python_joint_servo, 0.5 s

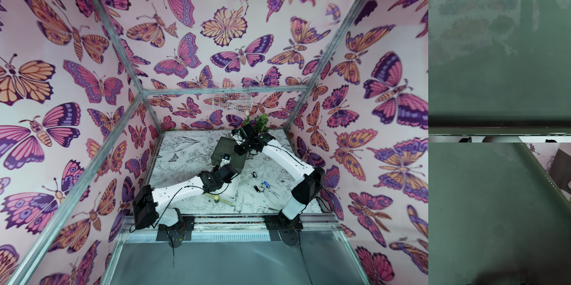R joints 34 99 98 -58 1 0, 362 -65 222, 43 29 -86, 56 -83 0, 32. L joints -62 80 60 -28 -30 -28, 246 16 182, 70 -28 -65, -38 -93 0, 46. Camera -113 69 877, 63 1 -77, -1 -100 -3
right.servo_j([0.595, 1.728, 1.714, -1.013, 0.014, -0.002])
right.gripper.move(0.032)
left.servo_j([-1.087, 1.395, 1.045, -0.495, -0.517, -0.489])
left.gripper.move(0.046)

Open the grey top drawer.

right.servo_j([0.593, 1.743, 1.716, -1.032, 0.009, -0.011])
right.gripper.move(0.031)
left.servo_j([-1.087, 1.395, 1.041, -0.490, -0.522, -0.490])
left.gripper.move(0.035)
